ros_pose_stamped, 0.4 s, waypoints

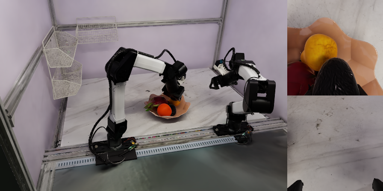R 216 -304 150, 68 18 -71, 26 -97 1, 90. L 189 -49 110, 33 -34 -88, -76 -65 -3, 46. Camera -787 325 742, 84 -17 -51, -20 -98 0
right_pose: {position: {x: 0.2163, y: -0.3037, z: 0.1503}, orientation: {x: -0.917, y: -0.122, z: -0.378, w: 0.047}}
right_gripper: {position: 0.0903}
left_pose: {position: {x: 0.1892, y: -0.0492, z: 0.1100}, orientation: {x: 0.879, y: -0.407, z: 0.231, w: 0.089}}
left_gripper: {position: 0.0462}

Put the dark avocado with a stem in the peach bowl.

right_pose: {position: {x: 0.2163, y: -0.3041, z: 0.1495}, orientation: {x: -0.915, y: -0.124, z: -0.380, w: 0.048}}
right_gripper: {position: 0.0908}
left_pose: {position: {x: 0.1729, y: -0.0657, z: 0.0650}, orientation: {x: 0.859, y: -0.463, z: 0.190, w: 0.106}}
left_gripper: {position: 0.0394}
